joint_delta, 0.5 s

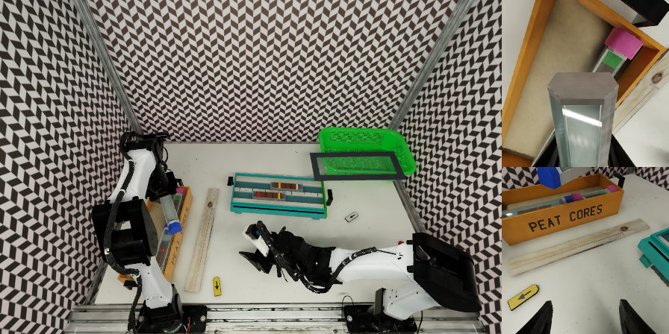R joints 68 87 38 22 8 2, 177 82 135, 45 77 -46, 87 -49 2, 56. L joints 9 102 91 -76 -1 -17, 335 361 154, 3 3 -100, 42 -91 -1, 37. Camera -129 80 883, 63 -1 -77, -1 -100 1

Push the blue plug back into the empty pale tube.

R500500499500500500501 L608413363562520798488
